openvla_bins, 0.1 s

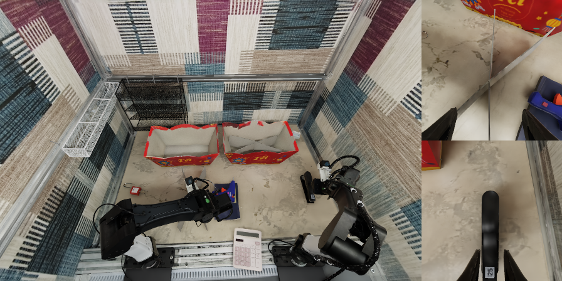R 505 211 866, 6 9 99, 100 5 -6, 29. L -70 256 793, -27 3 96, 90 -36 26, 77. Camera 903, -1 -64 -77

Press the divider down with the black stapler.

128 128 128 128 129 128 81 128 128 128 128 128 128 209
